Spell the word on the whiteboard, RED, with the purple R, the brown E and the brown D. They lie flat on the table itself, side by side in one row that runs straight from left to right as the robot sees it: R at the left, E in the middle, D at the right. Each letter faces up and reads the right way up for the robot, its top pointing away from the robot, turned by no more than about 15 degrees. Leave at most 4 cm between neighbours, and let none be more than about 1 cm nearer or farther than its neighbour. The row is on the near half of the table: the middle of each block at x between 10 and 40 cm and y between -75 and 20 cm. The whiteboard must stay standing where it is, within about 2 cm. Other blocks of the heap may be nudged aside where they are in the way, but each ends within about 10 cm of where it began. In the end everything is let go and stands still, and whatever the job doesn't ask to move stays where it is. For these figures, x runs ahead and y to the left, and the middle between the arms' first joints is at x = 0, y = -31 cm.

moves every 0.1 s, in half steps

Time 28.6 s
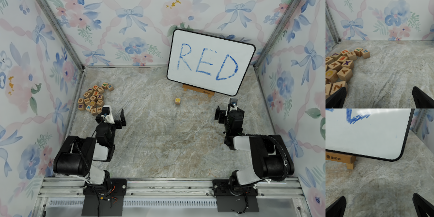C561 R584727375515541590599492487094 L432719369498518598600500502094

L497500507490504502488
L492500512482508503488
L477494531471512508482
L464494548461518510488
L458510555449522512482
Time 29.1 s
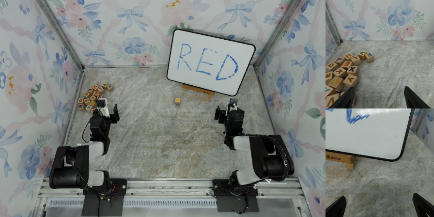C561 R584727375515541590599492487094 L426713376499526597600503500068

L459530551443526511488
L474542532447526508494
L473550528446526506488
L469548530446526506488
L469534530456524506493
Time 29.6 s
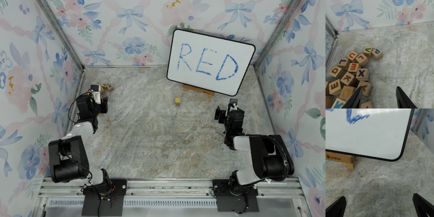C561 R584727375515541590599492487094 L415715388505550586599507490048

L466526533458524506500
L463530532456524506500
L465528531458522504500
L459528530458522504500
L458532526456522504500
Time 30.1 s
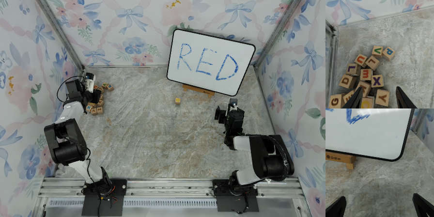C561 R584727375515541590599492487094 L404716399509567574597509480047

L462530524458520504500
L457534521456522502500
L458536516452522503500
L467532508458520502500
L471534496453520501500
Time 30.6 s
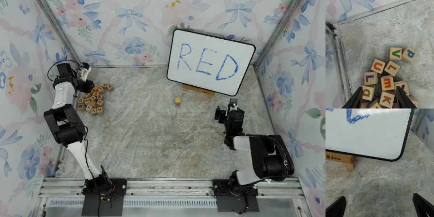C561 R584727375515541590599492487094 L393718410512580558595509469047

L474534483449520502500
L476528482456516502500
L481540467460514506500
L487546454463514507500
L487542462469514508500
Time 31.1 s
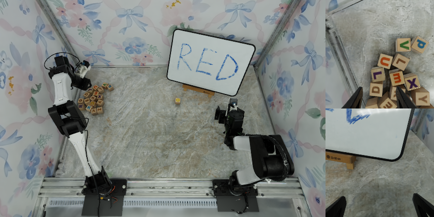C561 R584727375515541590599492487094 L388721413511590543591508460047

L488532470477510507500
L493530473480508504500
L497528474484506501500
L496528480486506501500
L496532480486504501500
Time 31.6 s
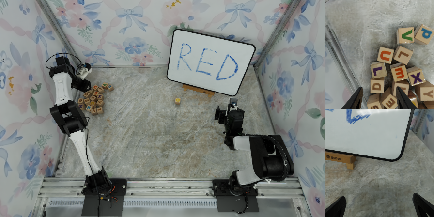C561 R584727375515541590599492487094 L387725411510593536589508456047

L495534483486504501500
L497528484487504498500
L497520486489504498500
L499512486491502498500
L499510484491502498500
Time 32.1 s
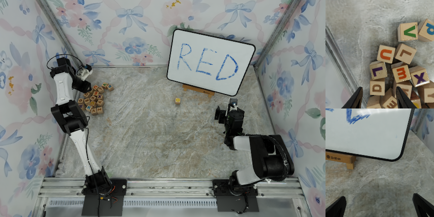C561 R584727375515541590599492487094 L386727411510594534589507455047

L501510484491502498500
L499510486493502497500
L500508488494502499500
L500508492
L501506496
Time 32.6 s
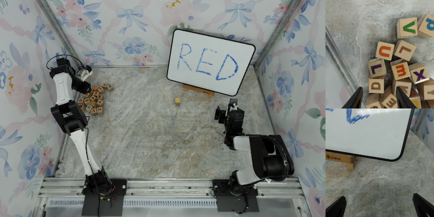C561 R584727375515541590599492487094 L386728409510594531588506454047

hold
hold
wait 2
L492506500
L481514498
L479528496498498498500
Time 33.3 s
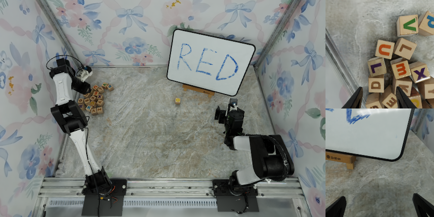C561 R584727375515541590599492487094 L385729409510595531588506453047

L480542494493498497500
L487542494493500497500
L496536499495500497500
L500522502498502498500
L500516502498500498500
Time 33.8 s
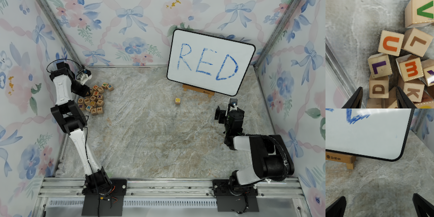C561 R584727375515541590599492487094 L383736408511596527589503454047

L500514502
L500516502
L500516500
L500518502498500498500
L502520500
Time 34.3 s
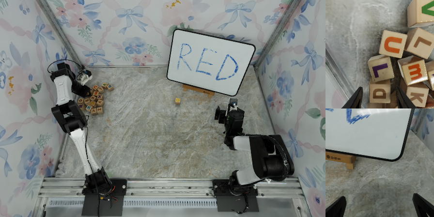C561 R584727375515541590599492487094 L383738408511596526589502454047

L502522500
L502514500
L502508500
L502508500
L502508500
L502508498
L502508498
L502508498
L502508498
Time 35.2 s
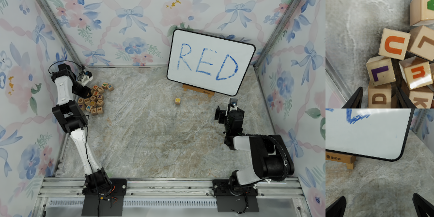C561 R584727375515541590599492487094 L383740408512596525589501454047

L502504498
hold
hold
hold
hold
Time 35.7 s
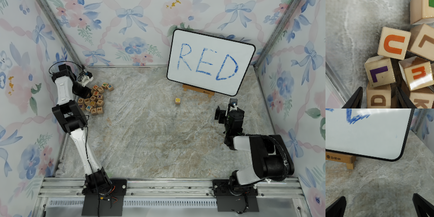C561 R584727375515541590599492487094 L383740408512596525589501454047

L500498500500500500460
L500498500500500500460
L500494500500500500472
L500492502502500500471
L498474502504500501471
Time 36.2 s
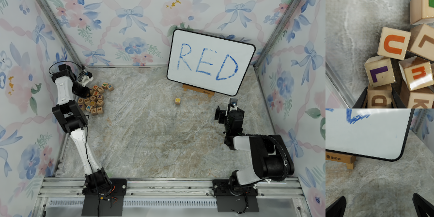C561 R584727375515541590599492487094 L383740408512596525589501454029

L499458504507500503490
L499430504513500504490
L499404504518500507490
L507398495516512507490
L514398487514522510490
L532422465501530504490
L552446441487534498490
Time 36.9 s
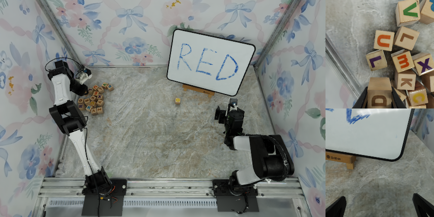C561 R584727375515541590599492487094 L384731406511595528585505448029

L557462436481530496490
L564466429485530495490
L571460427491530498490
L573456427498530498490
L566448440506530501490
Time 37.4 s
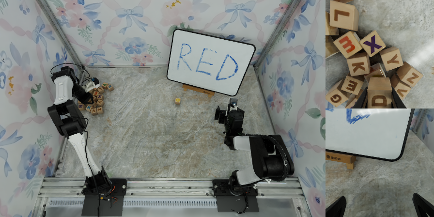C561 R584727375515541590599492487094 L394732390519598510575492435029

L562452449510530500490
L559462448508530500490
L561468445508530498490
L565468445507530497490
L563468445507530497490
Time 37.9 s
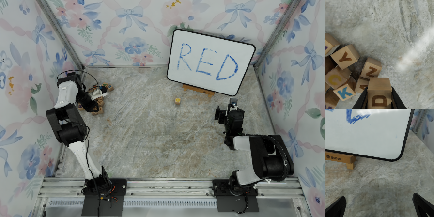C561 R584727375515541590599492487094 L407729375521598504561490422029

L565466445507530495490
L566468442507530493490
L568472440505530493490
L567476438507532493490
L567478438506536491490
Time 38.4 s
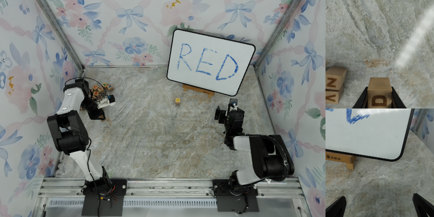C561 R584727375515541590599492487094 L418728362524597499546488412029

L554486453509538492490
L541494470513540491490
L526508487515540493490
L517518495515542495490
L513522502517540495490
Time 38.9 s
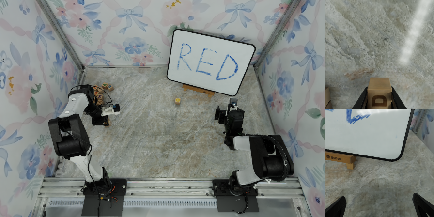C561 R584727375515541590599492487094 L423732356526597496524490403029

L513522504515536495490
L513520504513530495490
L511514504509522496490
L513512504507520497490
L513512502507520495490
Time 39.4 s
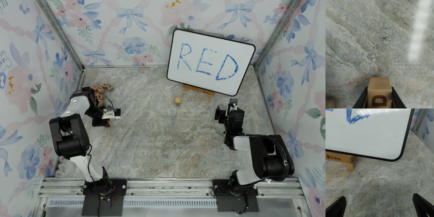C561 R584727375515541590599492487094 L423736357525597500509497400029

L514516497505522495490
L513518495503522495490
L513516495503518495490
L511512496501512496490
L511506496499508494490
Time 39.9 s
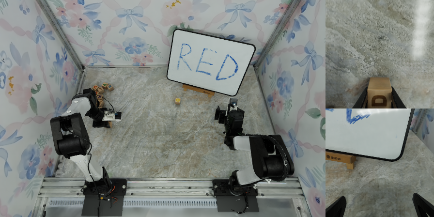C561 R584727375515541590599492487094 L423739357525597500500500400029

L511502496499504494490
L513500495497502494490
L513496495
L513496493
L513496493
L511496494
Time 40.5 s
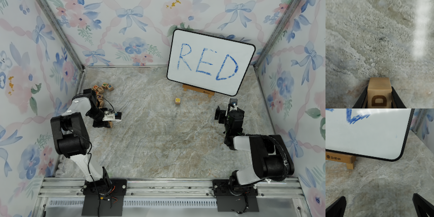C561 R584727375515541590599492487094 L423740357526597500499500400029

L509498494
L505498495
L503498495
hold
hold
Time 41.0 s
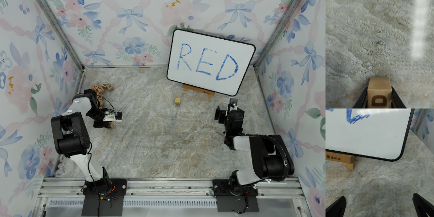C561 R584727375515541590599492487094 L424740356527596498498499400029

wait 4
L499498504
hold
hold
L498502502
L498506502
L498506502502500502520
L498506502502500502520
L498506502502500502517
L498506500
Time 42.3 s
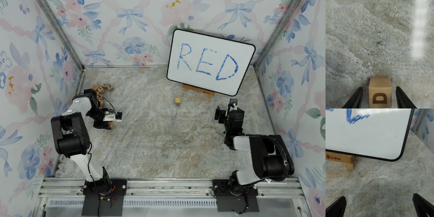C561 R584727375515541590599492487094 L424739357527596499498499400047

L498506500
L500506498
L500488498
L499468496
L500438498
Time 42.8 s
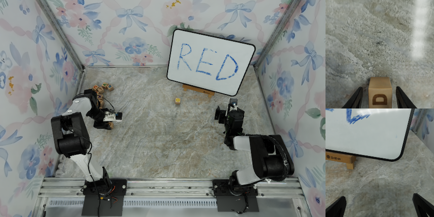C561 R584727375515541590599492487094 L425740357527596499498499400047

L498412500
L493406505498488502500
L489414504494478503500
L476440511487466507500
L463460519484460511500
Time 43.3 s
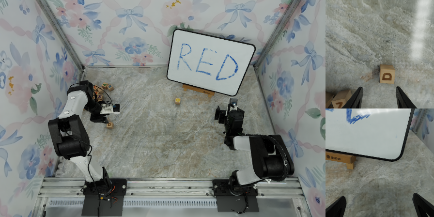C561 R584727375515541590599492487094 L423726361526597501506500400047

L449476532483458516500
L440494536481456518500
L432498536479454520500
L430498538482452522500
L430494540484452521500
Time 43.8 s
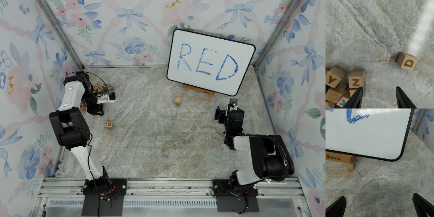C561 R584727375515541590599492487094 L414724372517599500530494405047

L430496538486452523500
L430496536486452523500
L430498536486452523500
L430498536488452523500
L429500534488452523500
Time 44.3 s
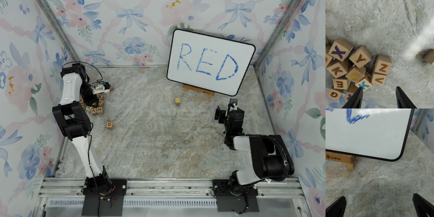C561 R584727375515541590599492487094 L403724383506600499554496416047

L429498532492452522500
L427498534494452523500
L427498532503452526500
L432498529509454525500
L446498517508462521500
